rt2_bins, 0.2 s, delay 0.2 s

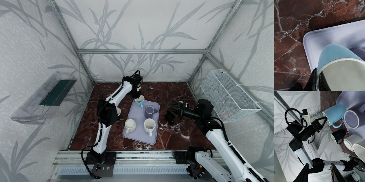R 262 -163 254, 49 84 -24, -46 2 -89, 37. L 424 68 135, 16 -13 -98, -44 -90 5, 5. Camera -49 60 799, 64 0 -77, 0 -100 0

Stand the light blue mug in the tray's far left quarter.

0 128 128 128 128 128 128 158 127 129 122 127 129 127 255
